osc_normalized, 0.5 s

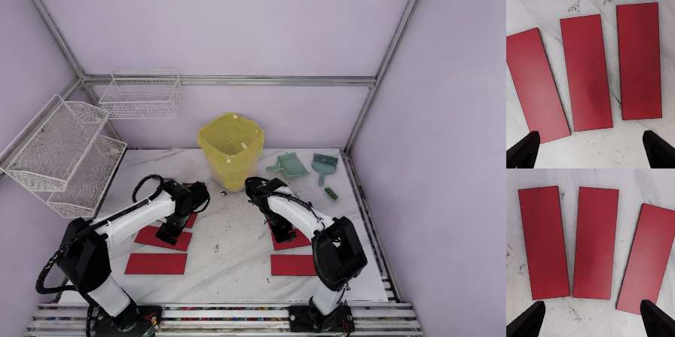R 265 -204 114, 8 -38 -92, -97 -23 1, 91. L 260 192 113, 11 38 -92, 96 -29 -1, 93. Camera -109 -81 905, 63 -1 -78, 0 -100 1

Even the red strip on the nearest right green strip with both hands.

done
